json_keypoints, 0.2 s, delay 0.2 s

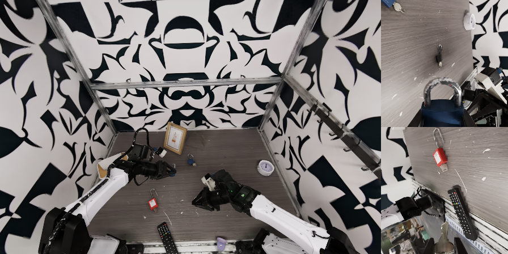R 156 -34 171, 1 80 -60, -10 -60 -80, 21. L 287 79 203, 11 -82 -56, -15 -57 81, 37. Camera -62 -17 877, 70 0 -72, -2 -100 -2
{"right": {"points": [155.0, -129.9, 242.8, 158.1, -21.8, 186.9, 154.0, -46.2, 154.4]}, "left": {"points": [274.2, 177.6, 269.7, 282.8, 62.6, 226.0, 291.7, 94.9, 179.9]}}

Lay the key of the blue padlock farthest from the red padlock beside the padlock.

{"right": {"points": [136.0, -90.4, 234.0, 145.3, -16.7, 138.2, 137.4, -45.2, 121.6]}, "left": {"points": [237.8, 184.7, 271.7, 240.8, 108.8, 178.3, 244.8, 125.1, 167.3]}}
